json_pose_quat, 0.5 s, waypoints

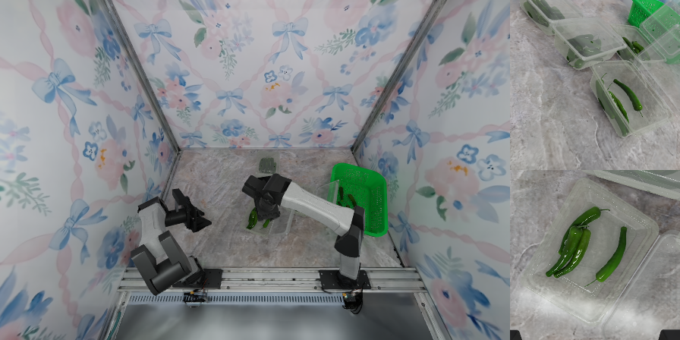R 181 20 171, 24 7 -97, 21 -98 -2, 33. L 204 281 128, 45 -79 -41, -70 -60 39, 74. Camera -126 59 886, 62 1 -78, 1 -100 -1
{"right": {"position": [0.181, 0.020, 0.171], "rotation": [0.024, -0.987, -0.104, -0.122], "gripper": 0.033}, "left": {"position": [0.204, 0.281, 0.128], "rotation": [0.368, 0.801, -0.255, 0.397], "gripper": 0.074}}

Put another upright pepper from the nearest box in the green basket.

{"right": {"position": [0.174, 0.037, 0.161], "rotation": [0.004, -0.989, -0.089, -0.120], "gripper": 0.034}}
